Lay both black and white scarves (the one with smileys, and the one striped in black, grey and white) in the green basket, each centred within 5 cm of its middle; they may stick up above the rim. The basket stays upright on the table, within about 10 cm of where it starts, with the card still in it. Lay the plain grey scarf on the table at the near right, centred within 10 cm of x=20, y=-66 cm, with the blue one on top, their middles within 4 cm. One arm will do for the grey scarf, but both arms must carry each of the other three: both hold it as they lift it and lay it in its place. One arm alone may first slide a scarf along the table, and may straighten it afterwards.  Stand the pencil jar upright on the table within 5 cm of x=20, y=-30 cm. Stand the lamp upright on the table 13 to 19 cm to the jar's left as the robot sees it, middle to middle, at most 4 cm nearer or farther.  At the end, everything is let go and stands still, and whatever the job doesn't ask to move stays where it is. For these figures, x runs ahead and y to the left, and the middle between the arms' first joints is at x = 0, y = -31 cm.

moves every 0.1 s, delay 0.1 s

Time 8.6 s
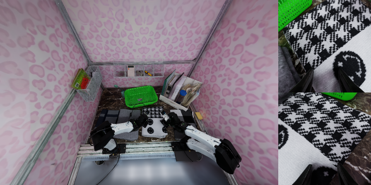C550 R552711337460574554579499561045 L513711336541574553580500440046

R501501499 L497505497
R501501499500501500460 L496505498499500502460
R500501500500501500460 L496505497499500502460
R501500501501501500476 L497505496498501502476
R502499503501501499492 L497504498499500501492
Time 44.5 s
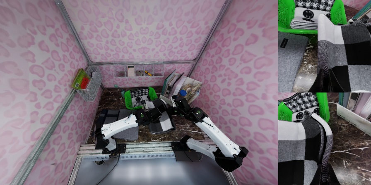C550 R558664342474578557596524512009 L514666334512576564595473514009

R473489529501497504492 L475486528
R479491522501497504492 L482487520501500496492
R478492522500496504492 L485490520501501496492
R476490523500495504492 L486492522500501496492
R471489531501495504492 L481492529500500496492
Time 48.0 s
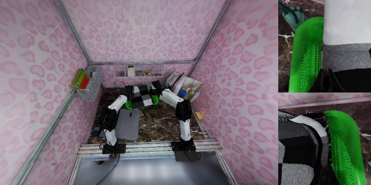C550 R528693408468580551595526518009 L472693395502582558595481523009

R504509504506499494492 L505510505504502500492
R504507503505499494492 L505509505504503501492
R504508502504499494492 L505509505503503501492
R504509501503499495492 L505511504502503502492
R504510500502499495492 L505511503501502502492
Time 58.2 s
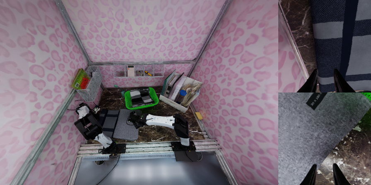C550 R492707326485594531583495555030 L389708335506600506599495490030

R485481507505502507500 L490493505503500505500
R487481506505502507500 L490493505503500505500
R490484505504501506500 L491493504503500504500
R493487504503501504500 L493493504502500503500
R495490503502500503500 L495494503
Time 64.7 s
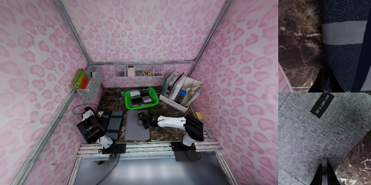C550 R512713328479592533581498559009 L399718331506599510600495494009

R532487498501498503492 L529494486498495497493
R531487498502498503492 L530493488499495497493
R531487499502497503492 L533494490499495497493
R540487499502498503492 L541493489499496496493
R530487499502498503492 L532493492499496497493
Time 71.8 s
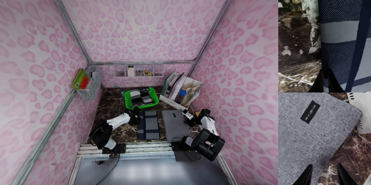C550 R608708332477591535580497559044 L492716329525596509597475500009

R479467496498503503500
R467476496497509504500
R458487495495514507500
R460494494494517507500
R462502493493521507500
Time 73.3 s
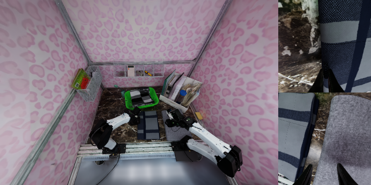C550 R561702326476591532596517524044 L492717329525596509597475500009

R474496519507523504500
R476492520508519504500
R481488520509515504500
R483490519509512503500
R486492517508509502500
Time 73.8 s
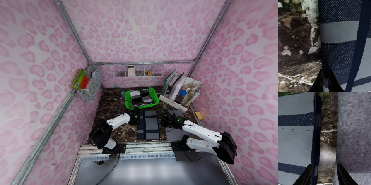C550 R551706326481592534598518506044 L492717329525596509597475500009

R488494514507506501500
R489493514507505501500
R489492514508504501500
R488492514508504501500
R488493513507504500500
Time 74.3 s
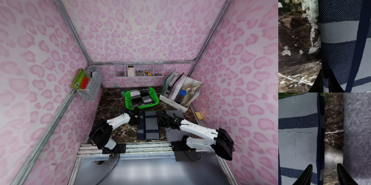C550 R547708327482592535598519503044 L492717329525596509597475500009

R491492513507504500500
R494490513507503500500
R496489513507503501500
R497489513507503500500
R497489513507503500500
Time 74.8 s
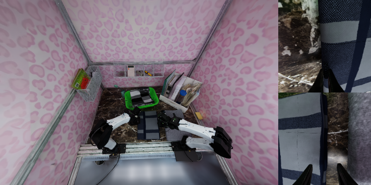C550 R546709327482592535598519502044 L492717329525596509597475500009

R497489512507503500500
R497491510506502500500
R499495507504501500500
R501499504
hold
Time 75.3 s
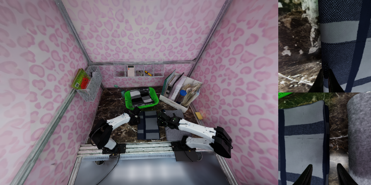C550 R544706330482590541598519501044 L492717329525596509597475500009

hold
hold
hold
hold
hold
R500501498
R500501498
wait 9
R501510498499501500494
R501518497499501499494
R500524497
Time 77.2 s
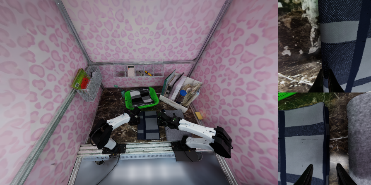C550 R545707330482589541598519501041 L492717329525596509597475500009

R499523499
R496518501
R496512502502501503500
R496510502502501503500
R496509502502501502500
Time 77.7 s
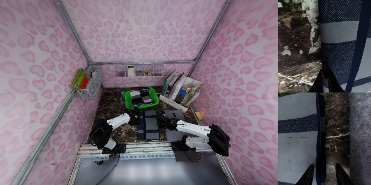C550 R546715329484590540598517501039 L492717329525596509597475500009

R496509502
R497510501
R498511501
R498508501
R499506501
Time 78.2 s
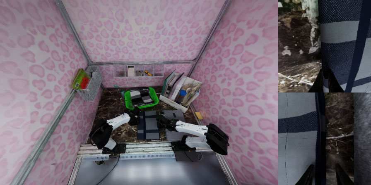C550 R545717329482590541598519501039 L492717329525596509597475500009

R501505499
R502505498
R502505498
R502505498
R503505498
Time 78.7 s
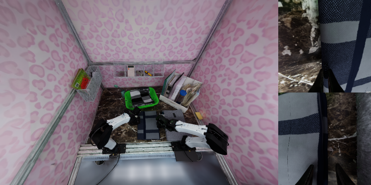C550 R544718330481589542598520501039 L491717329525596509597475500009

R503505498
R503505497
R504504497
R504504497498500498461
R504504497498500498461
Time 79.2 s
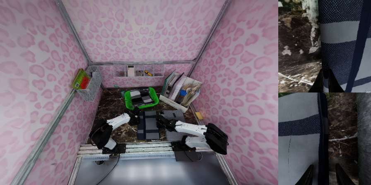C550 R543717330481588543598521501028 L491717329525596509597475500009

R506505495497500497484
R506506495497500497492
R506505495497500497492
R505505495497500498492
R505505495497500498492
R505505495497500498492
R505505495497500498492
R504505495497500498492
R504505495497500498492
R504504495498500498492
R504504495498500498492
R505504496498499498492
R501496494498499499492 L509496497
R496487492 L517493494500500499493
R494479489498500501492 L523484492500500497493
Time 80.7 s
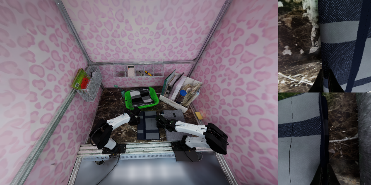C550 R543717330481588544598521500009 L492717328524597509597476500009

R490470489498500504492 L527475492500499496493
R486461493500500508492 L526466495500499495493
R480451497502499510492 L525460498501498494493
R478450501504498511492 L518461501501497494493
R481453502504497511492 L511466501501497495493
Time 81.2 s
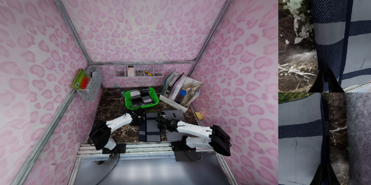C550 R545711325486591540598517497009 L499708325527596507596473497009

R485465502503497509492 L505478502500497497493
R487474502502497508492 L503487502500497499493
R486479503503497507492 L503492503500497499493
R485479504503497508492 L504493505501497499493
R484478505504497508492 L505492507502497498493
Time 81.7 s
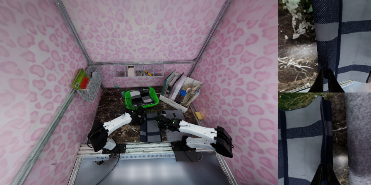C550 R545707325484591539598519497009 L500704323528596506596472498009

R484478505504497508492 L506492507502497498493
R485480505504498508492 L505493507502497498493
R490487503503498505492 L504495506502498499493
R494494502502498503492 L502498504
R496498501 L501500503
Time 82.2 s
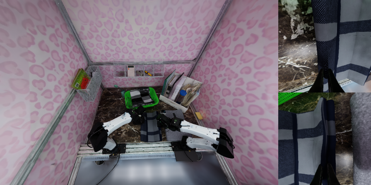C550 R542702326478588541597525499009 L502702324530595507596470499009

R497498501 L500501503
R498499501 L500501503
L500501503
L500501503
L500501503
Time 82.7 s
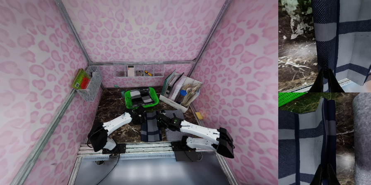C550 R541701326477588542597525500009 L502701324530595507595470500009

L500501502
L500500502
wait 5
R506489500 L505488501
R510478500 L509477501
R518461500 L516461501
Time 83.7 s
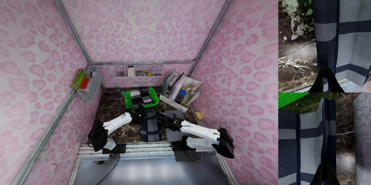C550 R541699326476587543596527500009 L503700325530595508595470499009

R526452498 L519451500
R536461498496499496492 L522460499498498501493
R542475497495498494492 L523473498496498502493
R536494494493498493492 L513492495494498504493
R536503495493496493492 L517503497494498504493
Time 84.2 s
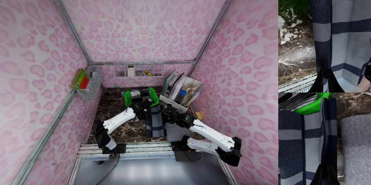C550 R550681330475585547595530498009 L516681329535593513594465496009

R537505500495496494492 L522506499494498503493
R543504504496496496492 L532504504496498500493
R544504504497496496492 L537503505497498499493
R543506503497494496492 L537504503497498498493
R541507502497493496492 L538503502496498498493
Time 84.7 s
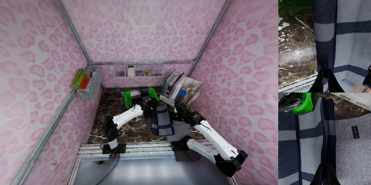C550 R567680333479587545597525495009 L528682332535593511594465497009

R527508499497493497492 L526504500496498498493
R526507498497493498492 L527504498496498498493
R529506497497493498492 L529505496496498499493
R540507498496496498492 L539503498496498497493
R527506496496495499492 L528505497496498499493
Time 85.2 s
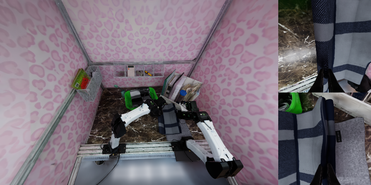C550 R582680336482588545597522496009 L543682335539591511592461497009

R525505496497493499492 L525508496495498499493
R528504498498493500492 L527507496495498499493
R534504497497495500492 L533506498496498498493
R530512496497495500492 L531514496496499500493
R523519494497494500492 L524524493495498502493
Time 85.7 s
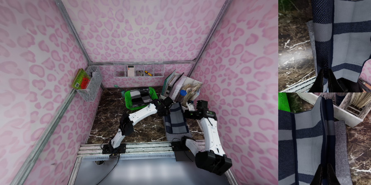C550 R597681337484588544598520496009 L558682336544589512590456497009

R516533491497494501492 L510537492495498505493
R512543490497496501492 L502545491496498506493
R506541492497496501492 L498540493497499505493
R508535493498497500492 L492536495498498505493
R511529495499498499492 L490528497499498503493
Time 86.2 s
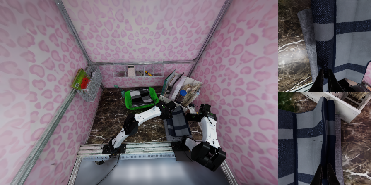C550 R604692335483589542598519499009 L563694333541591509591459499009

R512528494499499499492 L487526496499499504493
R508527493 L487517495
R504524494497499501492 L491506495
R501522494497499502492 L492502496
R500521494497499503492 L493499496499500499493
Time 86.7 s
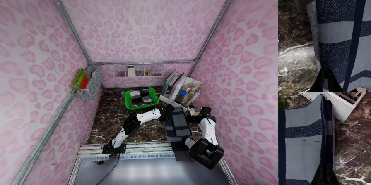C550 R608699335486589543599515500009 L560706333535593509594465500009

R500520494497500503492 L493498496
R500520494497500502492 L493500496
R501520494497500502492 L492502496
R501519494497500502492 L491502495
R501517494496500502492 L491500495
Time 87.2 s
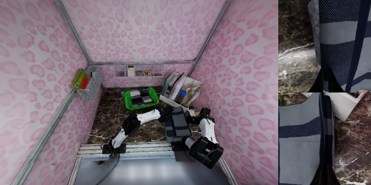C550 R609702335485589544599516501009 L559708333536593510593464500009

R499514494496500502492 L491500496
R499512494497500502492 L492500496
R499512494497500502492 L492500496
R499512494497500502492 L492499496
R498511494497500502492 L492499496
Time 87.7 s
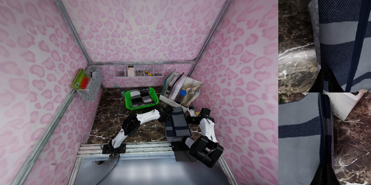C550 R609703335485589543599516501009 L559708333536593510593463500009

R498509494497500502492 L493500496
R497506495497500501492 L494500497
R497504495 L496500497
R497503496 L497500497
R498502496 L497500497
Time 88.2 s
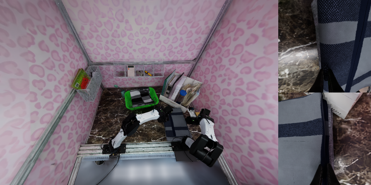C550 R610705334485589543599516500009 L558708332536593510593463500008

R498502497 L497499498
R499501497 L498499498
R500501498 L498500499
hold
hold
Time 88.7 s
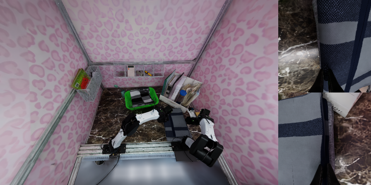C550 R609706334484590542599517500009 L557708332536593508593464501008

hold
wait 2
R501500500500500500540 L500500501501500501540
R501500500500500500540 L500500501501500501540
R501499501501500500540 L500500500501500501540
R502497505503500500533 L503499498500501500540
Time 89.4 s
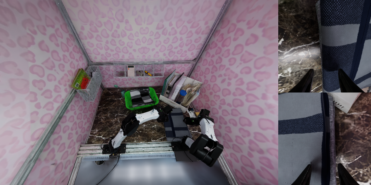C550 R609707332484591539598518500050 L556708333535593509594465501049

R502497505503500500527 L504499496500501500536
R501497505503500500511 L504499496500501499516
R501497505 L504499498
R501497505 L504499499
R500498504 L503499499
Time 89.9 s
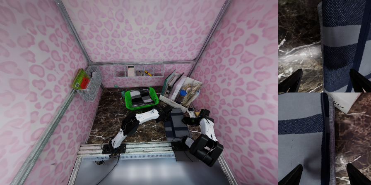C550 R609707332484591539599517500080 L556708333535593509594465501088

R500498503 L503499499
R500486502 L503487499
R500475501 L503475499
R500463502501501499500 L497466500501501500500
R500458502 L489465499501501502500
